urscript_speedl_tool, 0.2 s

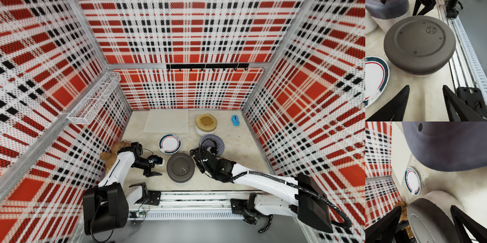R 74 667 264, -37 72 58, 50 69 -53, 92. L -136 690 204, 74 67 -3, -3 -2 -100, 65. Camera 796, 0 77 64, 100 1 0

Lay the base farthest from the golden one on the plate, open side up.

speedl(in_tool([-0.012, 0.002, 0.071, 0.00, 0.00, 0.00]), a=5) # right
rq_move(0) # right
speedl(in_tool([0.028, -0.013, 0.029, 0.03, -0.01, 0.01]), a=5) # left
rq_move(72) # left
